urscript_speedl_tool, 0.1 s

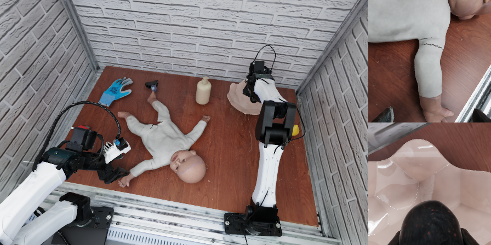R 377 777 690, 37 82 43, 78 -2 -62, 48. L -216 729 294, 59 78 22, 47 -11 -87, 73. Camera 846, 2 83 56, 100 -2 0

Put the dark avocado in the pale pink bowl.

speedl(in_tool([-0.022, 0.001, 0.021, 0.00, 0.00, 0.00]), a=5) # right
rq_move(137) # right
speedl(in_tool([0.000, 0.000, 0.000, 0.00, 0.00, 0.00]), a=5) # left
rq_move(48) # left
